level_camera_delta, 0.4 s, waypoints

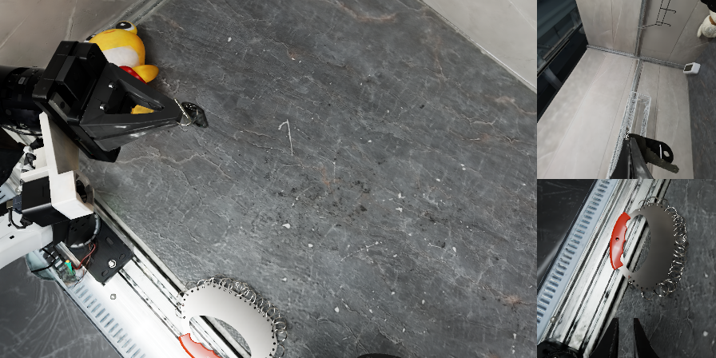R 28 644 -129, -53 82 21, 38 1 93, 13. L -92 359 157, 97 -16 -18, 12 97 -21, 2. Camera 750, 0 97 26, 100 0 0

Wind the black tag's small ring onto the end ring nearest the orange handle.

R495530507510492499501 L500500500500500500498
